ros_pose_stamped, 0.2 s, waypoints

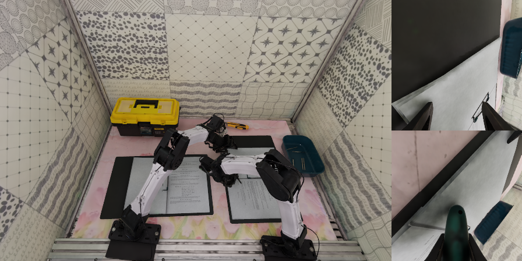R 295 -108 44, 49 -50 -71, 70 -25 66, 26. L 443 -92 44, 7 -74 -67, -11 -67 73, 62. Camera -208 67 902, 66 4 -75, 8 -100 3
right_pose: {position: {x: 0.2945, y: -0.1082, z: 0.0437}, orientation: {x: 0.787, y: 0.485, z: 0.083, w: 0.371}}
right_gripper: {position: 0.0264}
left_pose: {position: {x: 0.4429, y: -0.0922, z: 0.0439}, orientation: {x: 0.913, y: -0.034, z: 0.055, w: 0.402}}
left_gripper: {position: 0.0616}

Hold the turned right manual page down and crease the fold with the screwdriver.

right_pose: {position: {x: 0.3071, y: -0.0820, z: 0.0658}, orientation: {x: 0.814, y: 0.473, z: 0.142, w: 0.305}}
right_gripper: {position: 0.0000}
left_pose: {position: {x: 0.4374, y: -0.0860, z: 0.0342}, orientation: {x: 0.924, y: -0.022, z: 0.047, w: 0.379}}
left_gripper: {position: 0.0620}
